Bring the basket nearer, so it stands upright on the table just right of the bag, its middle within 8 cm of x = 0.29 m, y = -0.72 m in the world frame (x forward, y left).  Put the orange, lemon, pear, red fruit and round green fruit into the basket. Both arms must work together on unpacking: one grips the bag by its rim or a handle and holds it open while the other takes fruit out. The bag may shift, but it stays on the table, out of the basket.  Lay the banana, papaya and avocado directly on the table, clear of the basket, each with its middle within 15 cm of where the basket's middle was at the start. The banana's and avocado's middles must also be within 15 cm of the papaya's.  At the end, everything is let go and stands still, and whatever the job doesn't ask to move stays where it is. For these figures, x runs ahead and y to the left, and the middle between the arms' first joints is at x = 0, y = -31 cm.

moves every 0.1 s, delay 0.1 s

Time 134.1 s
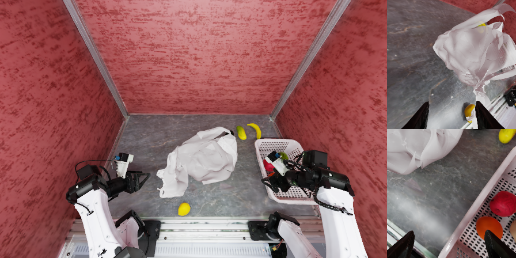C551 R589657311469586541579499561082 L453652309558556559581451467055

R458506482500477500500
R459507482500478501500
R460507483501480501500
R461507486503481501500
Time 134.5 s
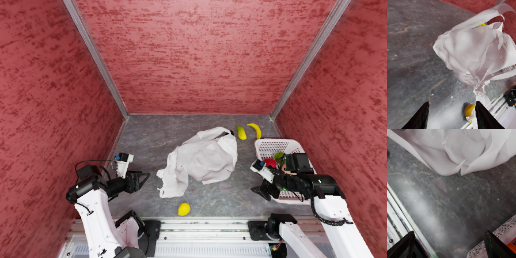C551 R573659304457585531558499582081 L453652309558556559581451467055

R462507488504482502500
R464508489504484501500
R464508491505485501500
R463509492507485502500
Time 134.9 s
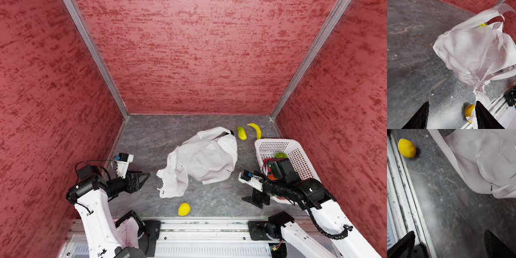C551 R559661297447582521535499594081 L453652309558556559581451467055

R462510494507485503500
R461510497508485503500
R459510499508484503500
R458512501508486505500
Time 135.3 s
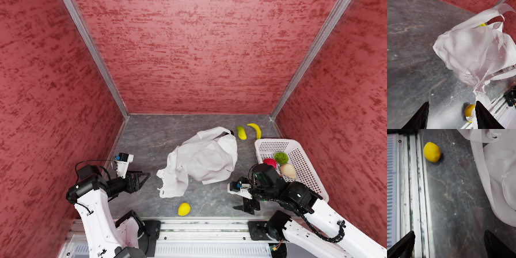C551 R547665290440580511513496599081 L453652309558556560581451467055

R457513502508488507500
R456513503508490510500
R453512505508491513500
R451512506507491514500
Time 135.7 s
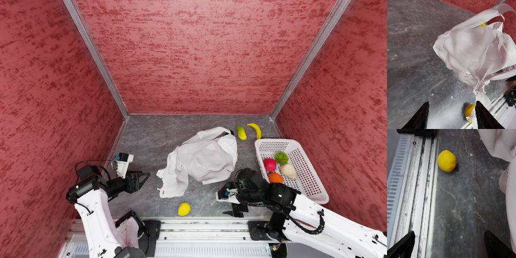C551 R535671287436577503496494600081 L453652309558556560581451467055

R450511506507490515500
R461502506506493513500
R463498505506493514500
R465497504506493514500
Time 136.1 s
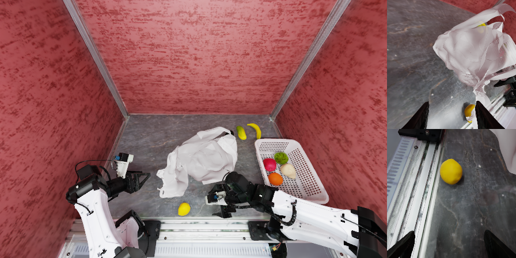C551 R524678287431572498488491599081 L453652309558556560581451467055

R466504502504492511500
R475503501503494509500
R477499502504494509500
R480498501504495508500
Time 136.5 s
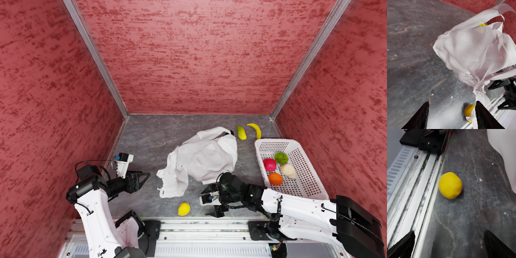C551 R517681288426567495483489598081 L453652309558556560581451467055

R481501500503495507500
R483502499503495506500
R485502500503495505500
R486502499503496505500
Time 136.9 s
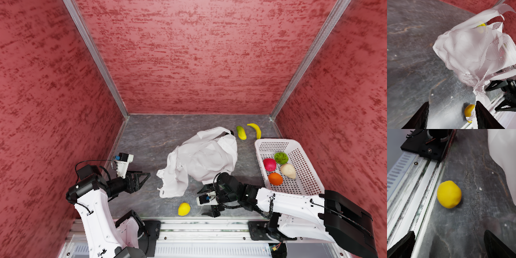C551 R512681288422563493480487597081 L453652309558556560581451467055

R487502499503496504500
R487502499503496504500
R490501500503497503500
R492500501503498503500
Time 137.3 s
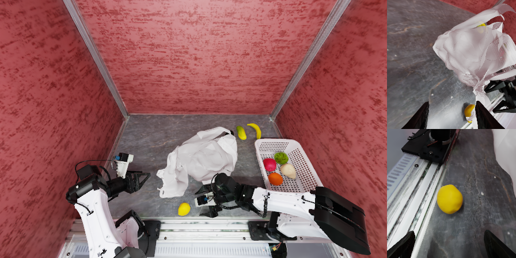C551 R509682287421561491478486597081 L453652309558556560581451467055

R494498501503498503500
R495499500502498502500
R496500500
R496501500
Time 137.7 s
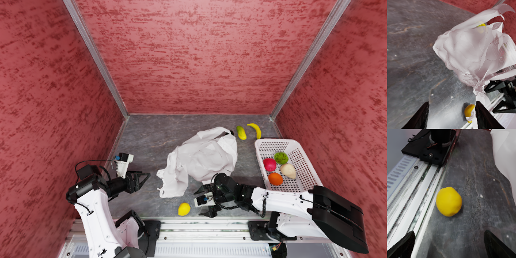C551 R509682287420560491478485596081 L453652309558556560581451467055

R496501500
R497499500
R498498501
R498498501
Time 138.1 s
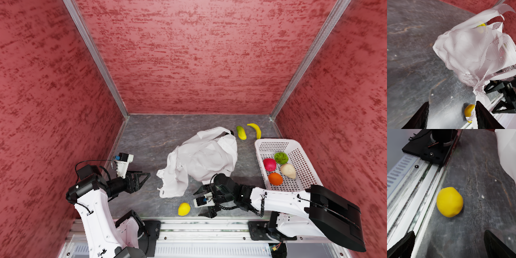C551 R508683287420560490476484596081 L453652309558556560581451467055

R499498501
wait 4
R496501500
R493504499
R481512496498498498495
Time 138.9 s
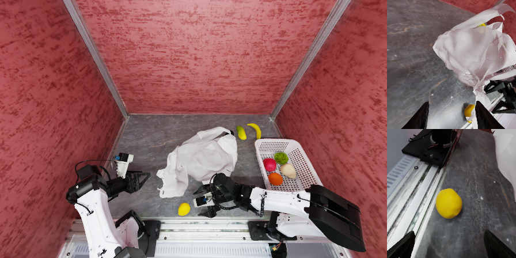C551 R508682287420559491476483596081 L453652309558556560581451467055

R473517496498498497495
R476514498
R479511500
R482510502500503501500
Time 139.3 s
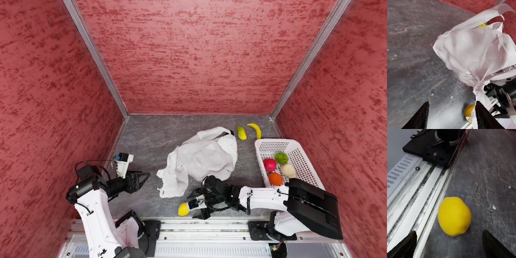C551 R500688284423561485470486595077 L453652309558556560581451467055

R480511502500503501500
R486508503500503500500
R488505504501504500500
R490504505501504501500
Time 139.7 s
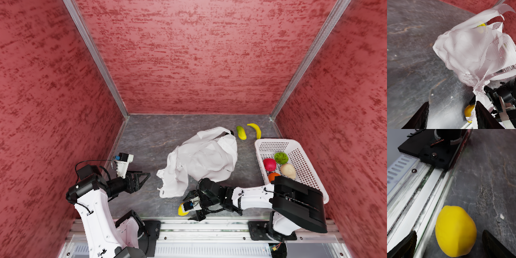C551 R495691283423561483470487594077 L453652309558556560581451467055

R490507504501504500500
R492509503500504499500
R492508503501504499500
R492506504501504500500
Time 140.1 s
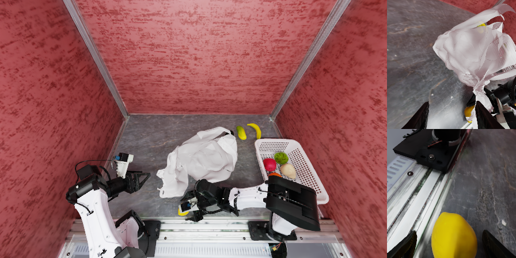C551 R492692283422561484470487594077 L453652309558556560581451467055

R492507504501503500500
R495506504500503499500
R497504504500503499500
R499502504500504499500
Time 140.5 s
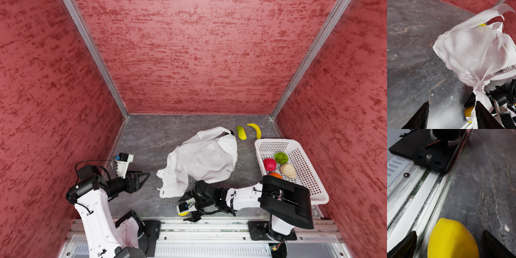C551 R490694283422560484470487594077 L453652309558556560581451467055

R500503504501503499495
R500503504501503499495
R500503504501503499494
R500503503500503499494
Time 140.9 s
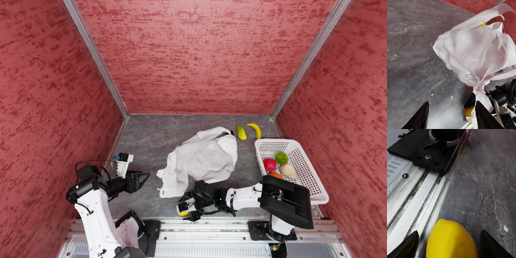C551 R490694283422561485471486595072 L453652309558556560581451467055

R500503502500502499494
R501502501500501499494
R501501500500500500494
R501500500500500500494
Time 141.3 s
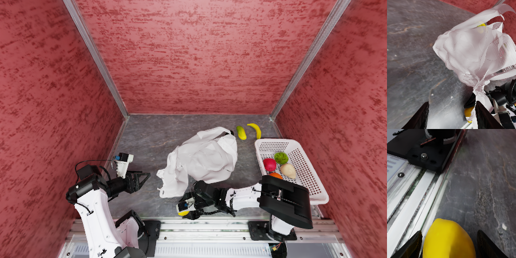C551 R490694284422561487473486595063 L453652309558556560581451467055

R501500500500500500494
R501501499500500500494
R501501499500500500494
R501501499500500500494
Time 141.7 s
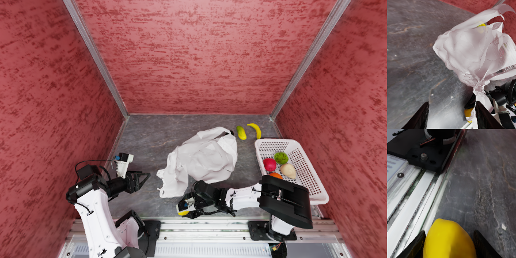C551 R490694284422561487473486595054 L453652309558556560581451467055

R501501499500500500494
R501501499500500500494
R501501499500500500494
R502502499499500499494
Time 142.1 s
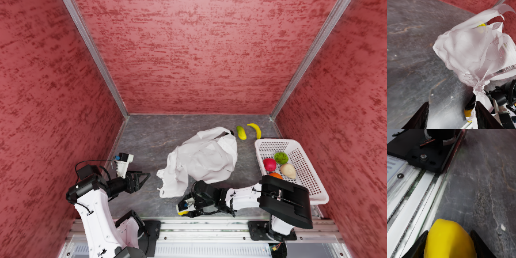C551 R490694284422561487473486595047 L453652309558556560581451467055

R502501500499500499494
R501501500500500499494
R501501500500500499495
R501501500500500499495
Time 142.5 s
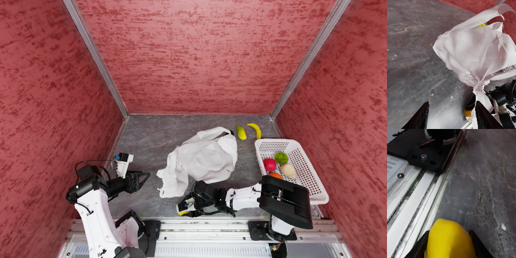C551 R490694284422561487473486595044 L453652309558556560581451467055

R501501500500500499507
hold
hold
hold
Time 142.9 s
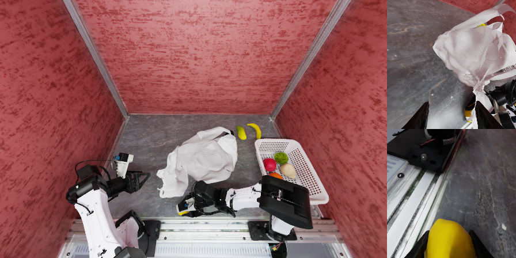C551 R490694284422561487473486595044 L453652309558556560581451467055

hold
hold
hold
R509491502
R518483504
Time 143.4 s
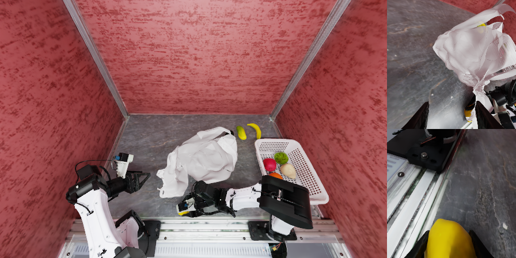C551 R490694284422561487473486595044 L453652309558556560581451467055

R528473506
R533467507
R535466506
R538471503
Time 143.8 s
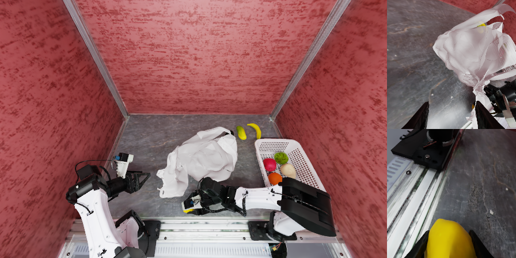C551 R498686286422562489475485596044 L453652309558556560581451467055

R540476500497501497500
R542479500496505494500
R544481499496508491500
R546485501495510489500
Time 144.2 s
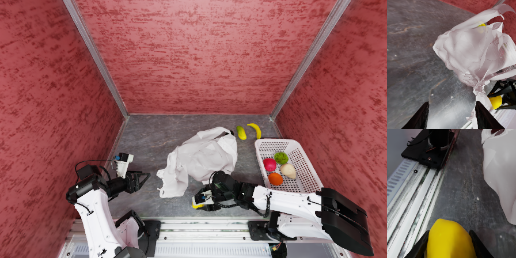C551 R509676288422562493479485597044 L453652309558556560581451467055

R549489503495512488500
R549490505496513487500
R548487506496513488500
R546484507497513488500
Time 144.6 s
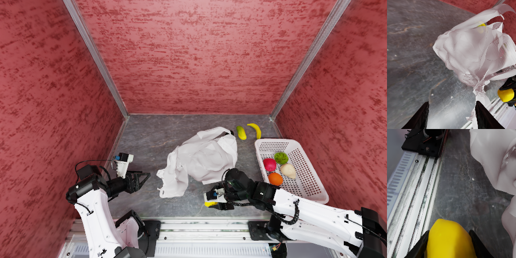C551 R523671289428569499489489599044 L453652309558556560581451467055

R546484509497513489500
R547485508497513489500
R547487508496516489500
R545487508496518490500
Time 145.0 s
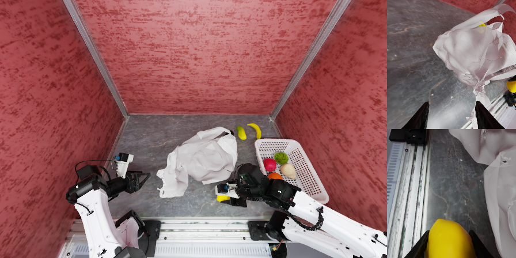C551 R537666293436576508504492600044 L453652309558556560581451467055

R545488509495521490500
R546489511495523491500
R547489512494524491500
R547490513494524491500
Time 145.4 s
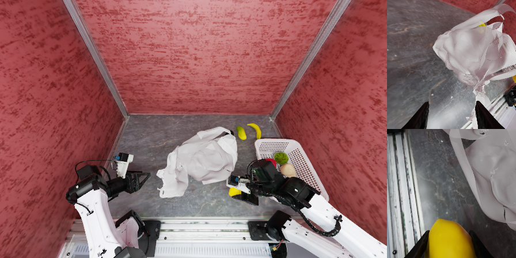C551 R551663297447583519526495597044 L453652309558556560581451467055

R546490512495524492500
R545491511495523492500
R545492509495522492500
R545492509496521492500
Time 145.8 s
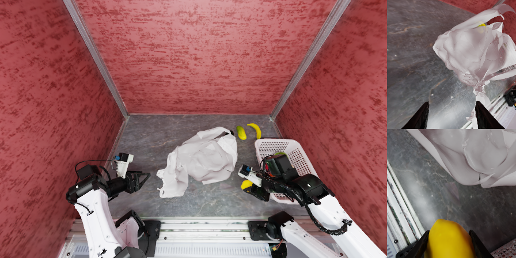C551 R566660302460588527552497586044 L453652309558556560581451467055

R545492507496518493500
R544494507496516493500
R544495505496513494500
R543496505496511495500
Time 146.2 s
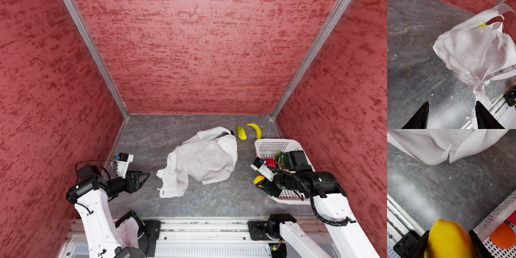C551 R581658305474591531571496570044 L453652309558556560581451467055

R544496504496511496500
R543496503497510496500
R542496502497509496500
R542496502498509496500
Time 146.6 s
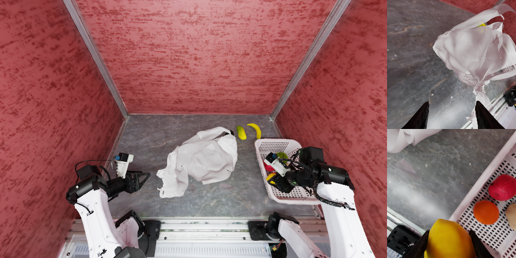C551 R596658308484594530582496557044 L453652309558556560581451467055

R543496503497509495500
R544497503497510495500
R544497503497511495500
R546498504498512495500
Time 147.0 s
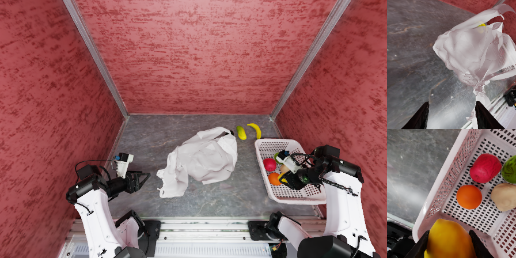C551 R611659309491596526589496545044 L453652309558556560581451467055

R545505505498513494500
R544511506498514493500
R538521506499509494500
R534529506500506496500
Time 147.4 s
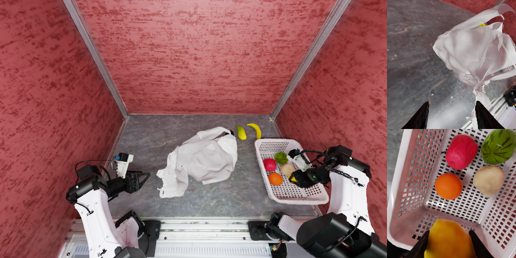C551 R624662309498597522594494533044 L453652309558556560581451467055

R526538505501503498500
R520542505
R516541506503499497500
R514537507503499497500
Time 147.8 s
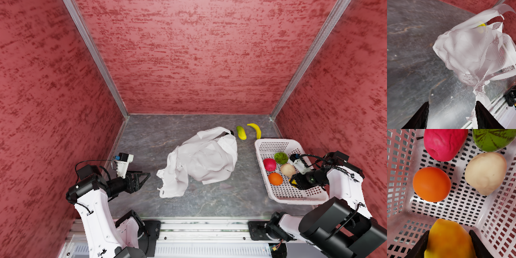C551 R630674309499598520596495529044 L453652309558556560581451467055

R513527508504500497500
R512523508504500497500
R510519507504500497500
R508519505503500498500
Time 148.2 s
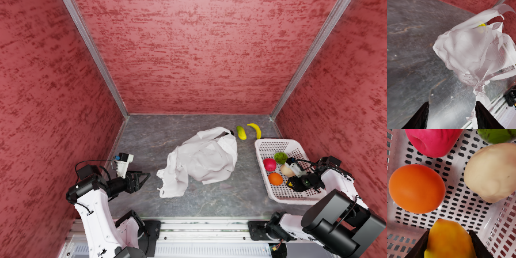C551 R632684311501598521595493529044 L453652309558556560581451467055

R506513503
R505511503
R504510502
R502512501
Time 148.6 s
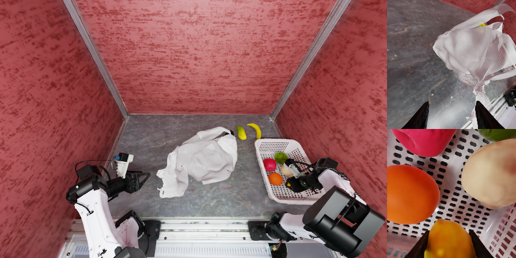C551 R633688312502597522595491529044 L453652309558556560581451467055

R501512500
R502511501
R502511501
R501509501
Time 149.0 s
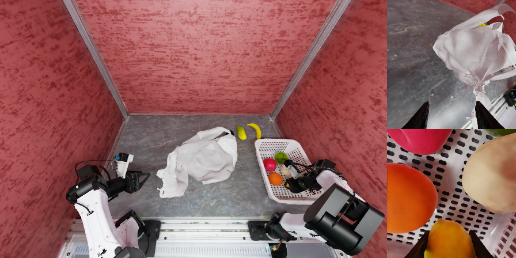C551 R634691312502597522595491529044 L453652309558556560581451467055

R501506500
R501503500
R501502499500501501528
R500502499500500501528
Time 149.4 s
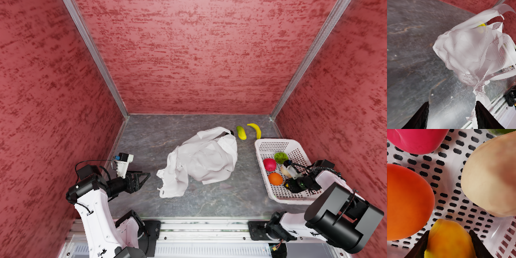C551 R634693312503597523595490529044 L453652309558556560581451467055

R499502498500500501516
R499502499
R499502499
hold
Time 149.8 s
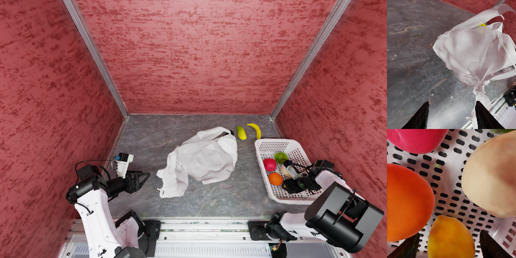C551 R634693312503597523595491529071 L453652309558556560581451467055

hold
hold
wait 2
R499486500
R499473499
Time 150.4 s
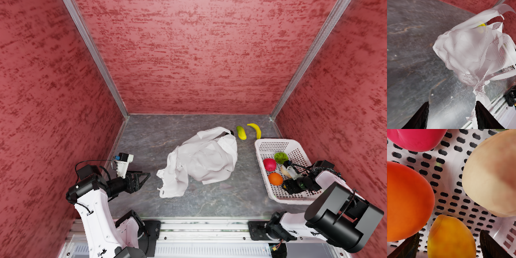C551 R634693312502597522595491529071 L453652309558556560581451467055

R499458499
R499447501
R494446501503502502500
R489449499504503505500
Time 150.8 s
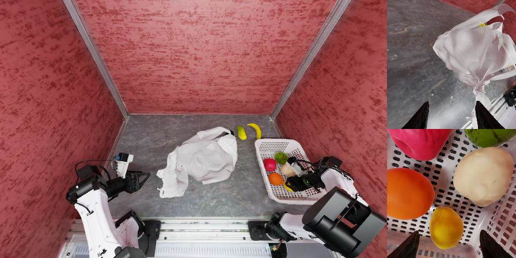C551 R635682313504597524595489529071 L453652309558556560581451467055

R485451499505505507500
R484450501506506508500
R483449503508507508500
R483449505508507508500
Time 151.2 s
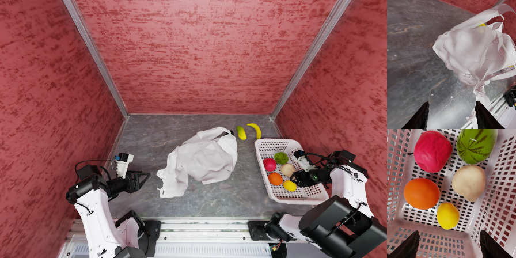C551 R633668314501596530596491526071 L453652309558556560581451467055

R482449505508508508500
R482449506509508508500
R482449505509508507500
R481450505509507507500
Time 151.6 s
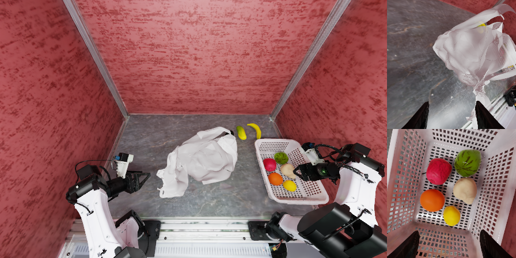C551 R631654316498593538598494518071 L453652309558556560581451467055

R484464503506505506500
R488478500504504505500
R490490499501502504500
R492492499
